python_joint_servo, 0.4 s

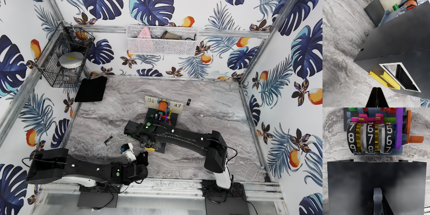R joints 70 116 106 -77 22 81, 198 51 155, 37 -7 -93, -21 -98 -1, 10. L joints -84 63 12 5 -48 -100, 148 89 73, 78 -38 -49, 18 -62 77, 0. Camera -144 17 936, 56 0 -83, 3 -100 2
right.servo_j([1.226, 2.022, 1.857, -1.340, 0.391, 1.417])
right.gripper.move(0.010)
left.servo_j([-1.473, 1.107, 0.207, 0.084, -0.831, -1.741])
left.gripper.move(0.000)

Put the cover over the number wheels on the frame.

right.servo_j([1.226, 2.022, 1.857, -1.341, 0.391, 1.417])
right.gripper.move(0.000)
left.servo_j([-1.484, 1.208, 0.228, 0.158, -0.833, -1.719])
